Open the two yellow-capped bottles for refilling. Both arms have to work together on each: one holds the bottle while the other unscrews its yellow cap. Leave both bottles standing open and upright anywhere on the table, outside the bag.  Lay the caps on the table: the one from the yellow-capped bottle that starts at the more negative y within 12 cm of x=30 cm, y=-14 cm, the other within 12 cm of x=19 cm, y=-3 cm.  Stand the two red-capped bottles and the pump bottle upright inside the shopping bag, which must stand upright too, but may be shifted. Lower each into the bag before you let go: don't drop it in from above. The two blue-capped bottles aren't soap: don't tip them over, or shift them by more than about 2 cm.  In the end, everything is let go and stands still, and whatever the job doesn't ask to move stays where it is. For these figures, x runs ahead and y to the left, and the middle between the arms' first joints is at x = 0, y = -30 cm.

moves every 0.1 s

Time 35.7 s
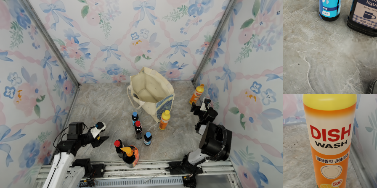C554 R607700374517522596598499483087 L443697316564563545560497420055

R507508533512499497500 L531470522504496499500
R505493528513499496500 L521473522504494499500
R503477519514500495500 L521473524505493498500
R502471509512501495500 L524472525505493498500
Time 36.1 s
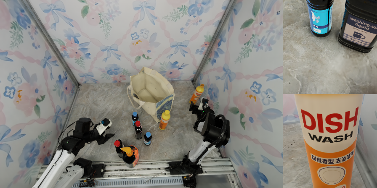C554 R608707381516519597599500484087 L453692318565564542558496418055

R501477506509501496500 L534468523506496497500
R500483505506500497500 L526470523507496497500
R499486504505500498500 L526470523507495496500
R500488503505500498500 L530470522507495496500
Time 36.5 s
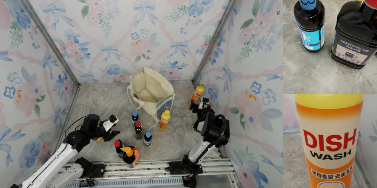C554 R608704383517514598599499483087 L463688321565564541557495418055

R500492502503500499500 L539466520508497496500
R500495501 L529469520508497496500
L529471520508496495500
L533471518507496495500
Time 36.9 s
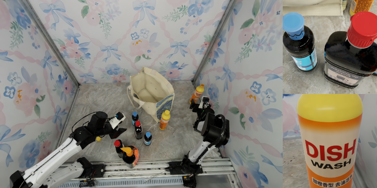C554 R608703383517511598599499483087 L473684323566564541555496417055

L543469517507498495500
L533472517507497494500
L533473518507496494500
L535474517507496494500
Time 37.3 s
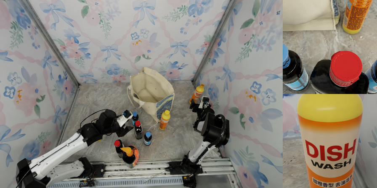C554 R608703383517511598599499483087 L482681325566563541554497416055

L546472517507498494500
L535475517507497493500
L535476518507497493500
L538477517506497493500
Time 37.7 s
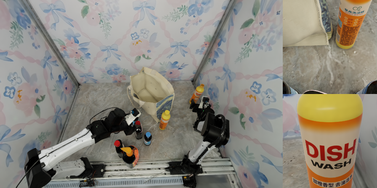C554 R608703383517511598599499483087 L494678327567562541553498415055

L548475517506499493500
L538477515506499493500
L537478516506498493500
L539478516506498493500
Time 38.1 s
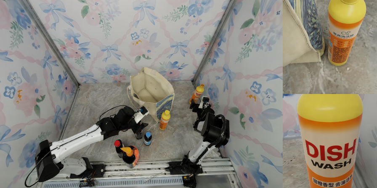C554 R608703383517512598599499483087 L506676328569560540551498414055

L546478516506499493500
L538481515506499493500
L532482514506498494500
L528481513505498494500
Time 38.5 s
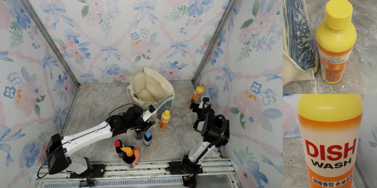C554 R608703383517512598599499483087 L516675330571559540550498413055

L528480513505498493500
L525483512505498494500
L521486512505498494500
L519486511504498495500
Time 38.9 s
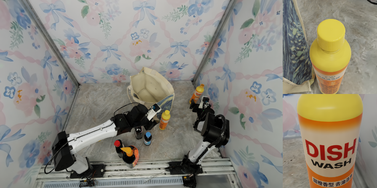C554 R608703383517512598599499483087 L521674331571557540550499413055

L518485511504498495500
L518484510504498495500
L517486509504499495500
L516489509504499496500
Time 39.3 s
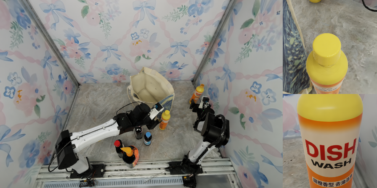C554 R608703383517512598599499483087 L525673332572556540549499413055

L513490509504498496500
L510489508504498496500
L508488508504498496500
L508488509504498495500
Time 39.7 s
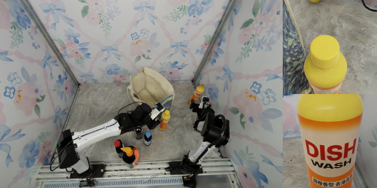C554 R608703383517512598599499483087 L526673332572557540549499413055

L508488509503498495500
L508488509503498495500
L507489508503499496500
L504492506502499497500
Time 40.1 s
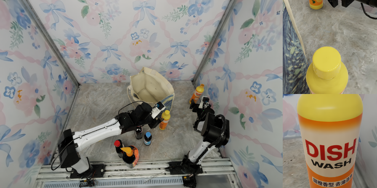C554 R608703383517512598599499483087 L527671334573553542550499413055

L502496504
L500499502
hold
hold
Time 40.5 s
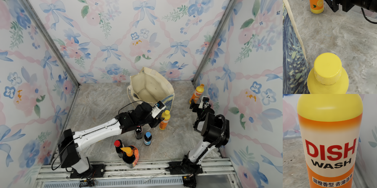C554 R608703383517512598599499483087 L528670334574552543550499414055

hold
L511507507
L520511512
L521513513
L518513511
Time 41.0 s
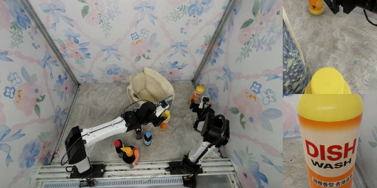C554 R608703383517512598599499483087 L533674338573553542550499414055

L514508509
L514503509
L511503508
L509505506
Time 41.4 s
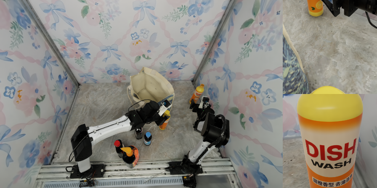C554 R608703383517512598599499483087 L537676340574553542550499414055

L507505505
L507504505
L507504505
L507504505
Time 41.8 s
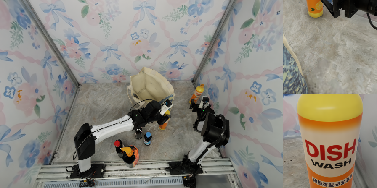C554 R608703383517512598599499483087 L540677342574553542550499414055

L506505504
L503504503
L501502502
hold
